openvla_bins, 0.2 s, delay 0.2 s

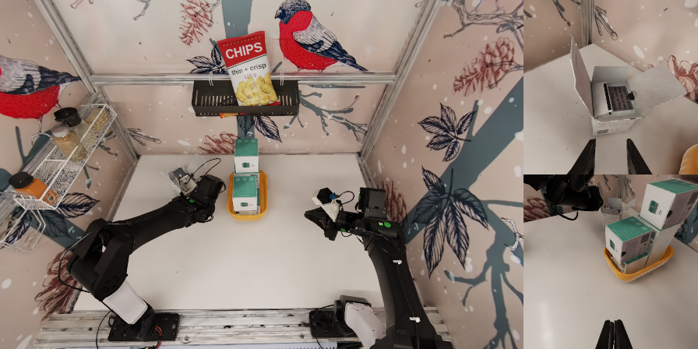R 142 123 720, -79 -6 61, 49 -67 57, 0. L -265 50 875, -51 -30 81, 78 -56 28, 24. Camera 874, 0 -64 -76

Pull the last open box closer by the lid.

128 128 128 128 128 128 0 119 128 131 128 125 120 70
